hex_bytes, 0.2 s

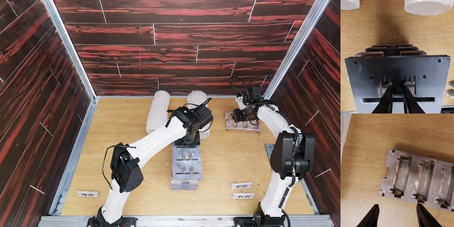R 360 766 594, -4 89 46, 99 -2 14, 51. L 67 712 399, 3 98 19, 100 -3 0, 12. Camera 890, 0 78 63, 100 1 0

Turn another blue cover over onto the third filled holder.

9468AA92E7C271293B6D58048068007F48087FBFFF
